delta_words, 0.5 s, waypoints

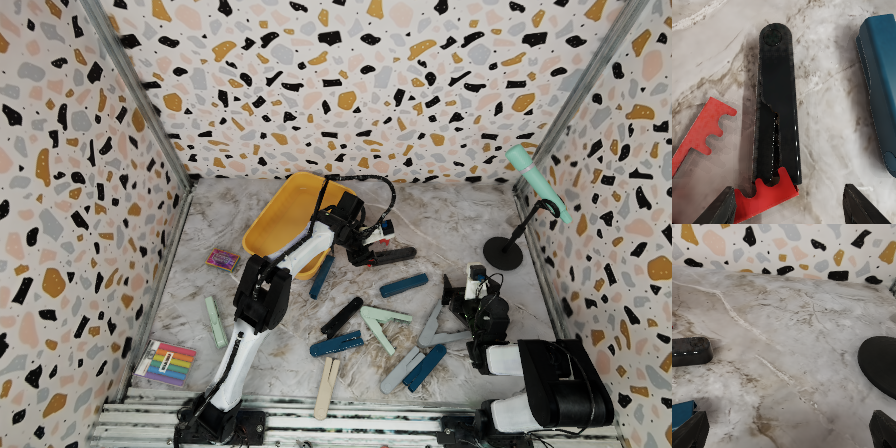R 342 886 439, 1 28 96, 100 -8 2, 94. L 99 912 536, 60 80 9, 18 -2 -98, 60. Camera 986, 0 82 57, 100 1 0

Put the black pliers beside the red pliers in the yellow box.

L right 39 down 42 away 8 tipaway 1 ccw 1 close 1
